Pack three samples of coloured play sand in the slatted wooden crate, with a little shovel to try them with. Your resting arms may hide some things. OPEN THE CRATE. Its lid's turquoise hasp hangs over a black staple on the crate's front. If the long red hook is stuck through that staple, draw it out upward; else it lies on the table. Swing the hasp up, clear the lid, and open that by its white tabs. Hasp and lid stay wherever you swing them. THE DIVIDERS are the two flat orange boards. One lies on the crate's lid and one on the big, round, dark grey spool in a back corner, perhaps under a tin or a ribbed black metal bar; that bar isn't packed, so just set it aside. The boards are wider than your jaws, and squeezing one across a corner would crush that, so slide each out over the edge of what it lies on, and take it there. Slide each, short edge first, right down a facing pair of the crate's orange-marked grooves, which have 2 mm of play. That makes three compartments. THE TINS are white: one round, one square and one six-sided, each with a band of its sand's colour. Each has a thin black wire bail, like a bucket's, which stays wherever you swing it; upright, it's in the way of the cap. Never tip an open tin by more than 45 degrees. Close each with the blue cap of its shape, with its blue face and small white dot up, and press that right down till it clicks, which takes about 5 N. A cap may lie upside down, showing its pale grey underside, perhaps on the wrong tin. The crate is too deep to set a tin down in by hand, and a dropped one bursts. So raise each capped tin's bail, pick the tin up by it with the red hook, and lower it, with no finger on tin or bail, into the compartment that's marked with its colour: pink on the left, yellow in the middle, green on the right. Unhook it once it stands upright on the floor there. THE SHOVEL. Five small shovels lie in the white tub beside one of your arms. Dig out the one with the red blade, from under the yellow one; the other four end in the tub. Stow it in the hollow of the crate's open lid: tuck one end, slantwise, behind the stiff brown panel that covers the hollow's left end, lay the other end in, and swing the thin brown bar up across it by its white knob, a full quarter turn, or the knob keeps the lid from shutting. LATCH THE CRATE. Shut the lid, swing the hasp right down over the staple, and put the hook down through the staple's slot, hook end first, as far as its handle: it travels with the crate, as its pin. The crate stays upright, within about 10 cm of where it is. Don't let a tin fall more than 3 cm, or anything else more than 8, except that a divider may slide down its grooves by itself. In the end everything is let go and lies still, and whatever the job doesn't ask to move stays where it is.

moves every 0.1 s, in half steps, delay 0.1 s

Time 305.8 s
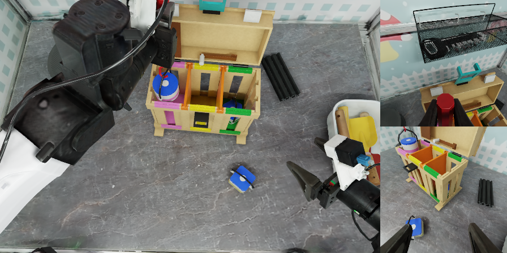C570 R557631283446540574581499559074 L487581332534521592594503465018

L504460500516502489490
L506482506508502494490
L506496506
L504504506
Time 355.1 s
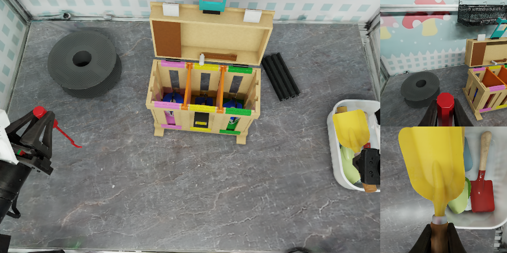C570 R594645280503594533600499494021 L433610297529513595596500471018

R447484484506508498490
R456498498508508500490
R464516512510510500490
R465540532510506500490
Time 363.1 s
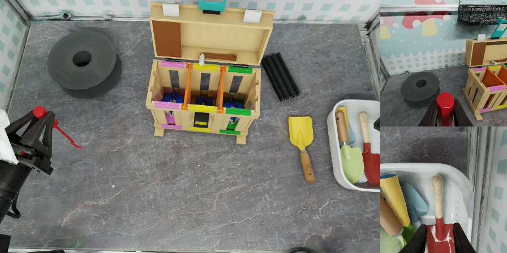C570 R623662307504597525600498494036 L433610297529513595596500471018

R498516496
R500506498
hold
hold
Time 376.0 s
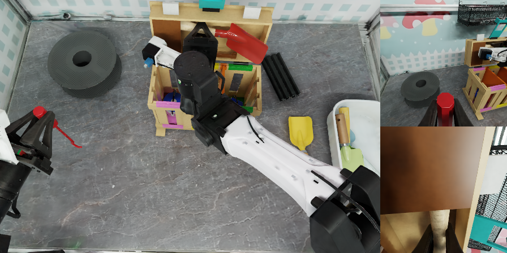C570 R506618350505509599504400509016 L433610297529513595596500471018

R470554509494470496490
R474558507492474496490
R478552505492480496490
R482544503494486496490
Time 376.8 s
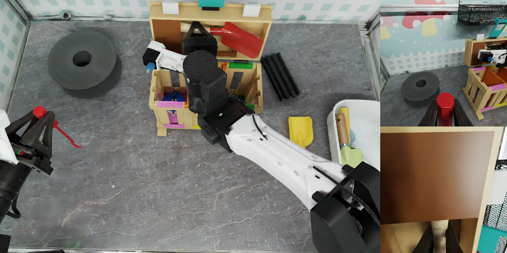C570 R503620352494509599504400509016 L433610297529513595596500471018

R492540500494496496490
R494530500494496496490
R498512500
hold
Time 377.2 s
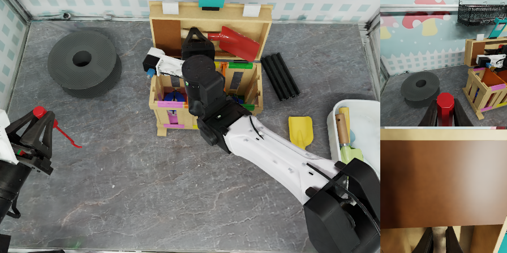C570 R502625352492512599501401512016 L433610297529513595596500471018

hold
R502502500498500500514
R502502500498502500512
R502502500500502500510
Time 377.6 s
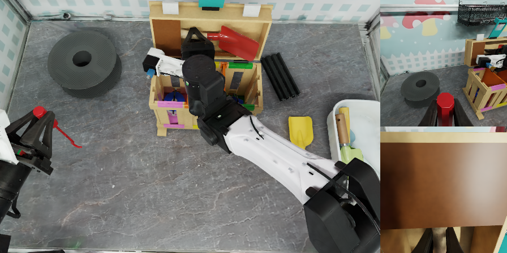C570 R502625352491512599501401512027 L433610297529513595596500471018

hold
hold
hold
hold
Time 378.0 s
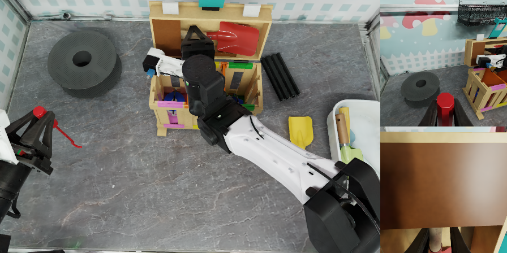C570 R502625352491512599501401512027 L433610297529513595596500471018

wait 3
R500510500492500498500
R500516502484500499500
R500514502484500499500
R500512504482500499500
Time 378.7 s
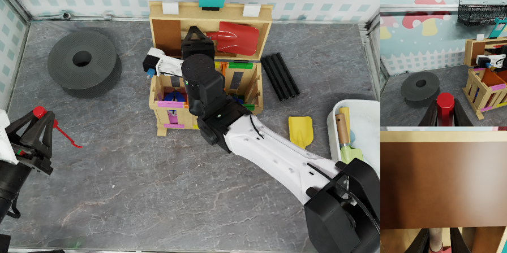C570 R502626352492515599502401515027 L433610297529513595596500471018

R500512504482500499500
R500510504480498499500
R500508504480498499500
R500508504478498499500
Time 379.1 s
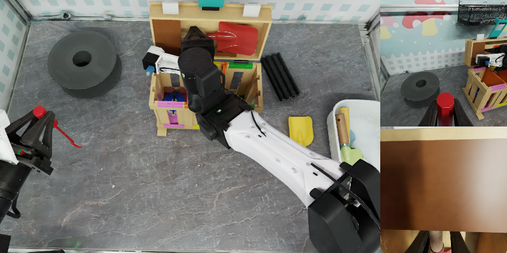C570 R503627352492523597502403523027 L433610297529513595596500471018

R500506504478498501500
R500502502480498501500
R498502502480498503500
R498504502480498503500
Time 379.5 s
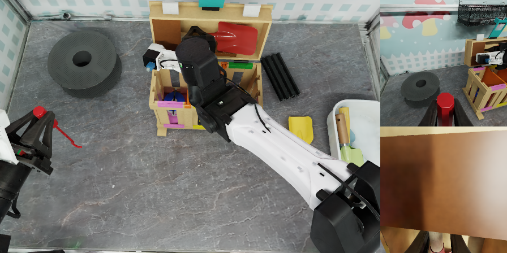C570 R503627353493531595503405531027 L433610297529513595596500471018

R498504502480498503500
R498504500480498503500
R498502500480498503500
R496496502484498503500
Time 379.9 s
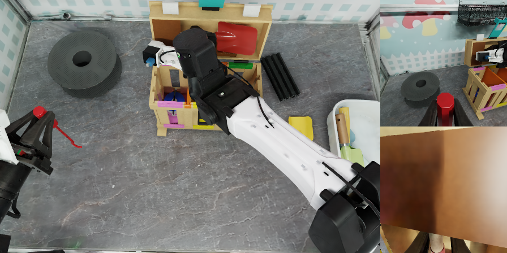C570 R503627353492539592504408540027 L433610297529513595596500471018

R496490504486498505500
R496490504490498504500
R498492502494498504500
R498496500
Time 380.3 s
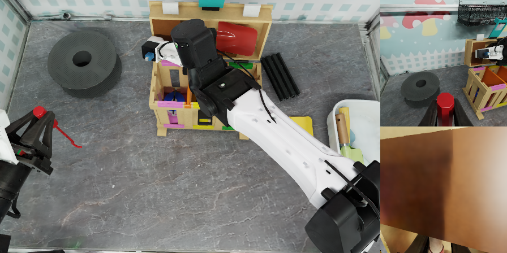C570 R503626353492543590506410543027 L433610297529513595596500471018

R498496500
R498494502
R498494502
R498492502
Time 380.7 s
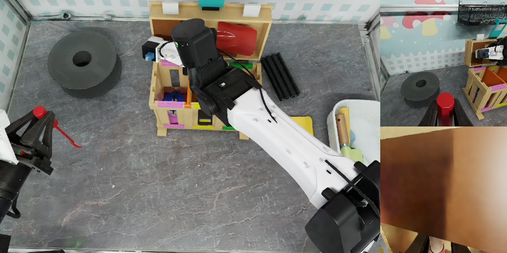C570 R503627353491544589506411544027 L433610297529513595596500471018

R498492502
R498492502
R498496502
hold
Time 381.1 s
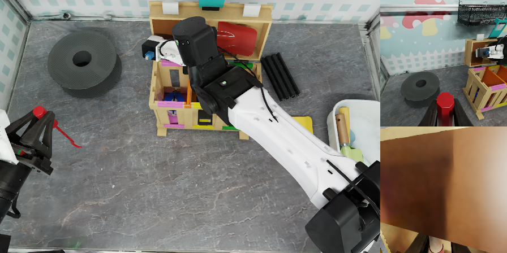C570 R503626353491544590506411544027 L433610297529513595596500471018

hold
hold
R500500500500500498472
R500498500500500500472
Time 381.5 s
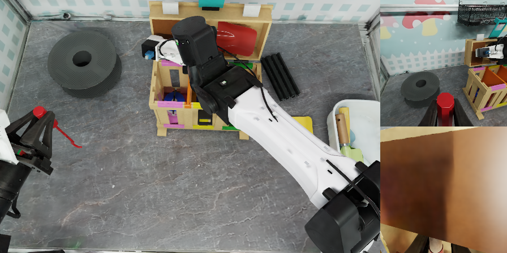C570 R502626354491544589506411544016 L433610297529513595596500471018

R500498500500500500484
R500498500500500500484
R500498500500500500484
hold
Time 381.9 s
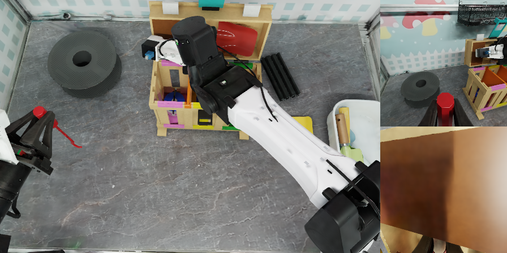C570 R502626353491544589506411545016 L433610297529513595596500471018

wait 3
R498490502508498500490
R496482502514496499490
R496482500518494499490
R498482496522492499490
R498480494522490499490
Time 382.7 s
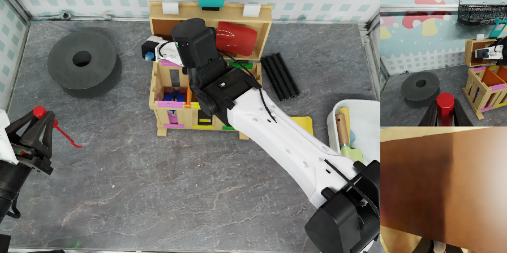C570 R502626354490539592504408540016 L433610297529513595596500471018

R500478492520490501490
R502480492518490501490
R504482492518490501490
R506482490518490501490
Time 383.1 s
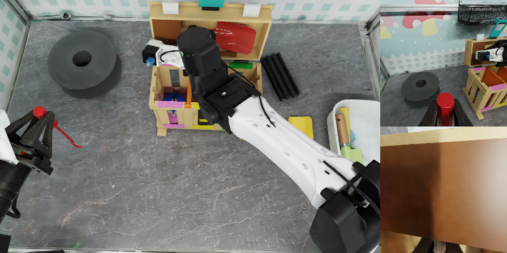C570 R502626354486531594502405532016 L433610297529513595596500471018

R506482490516492501490
R505482488516492503490
R505484486514492503490
R505488484510494508490
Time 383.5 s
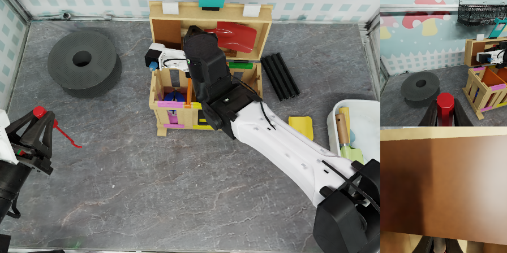C570 R502628354483527595502404528016 L433610297529513595596500471018

R505484486508496510490
R505474488509498512490
R505476488506498510490
R505476488506498508490
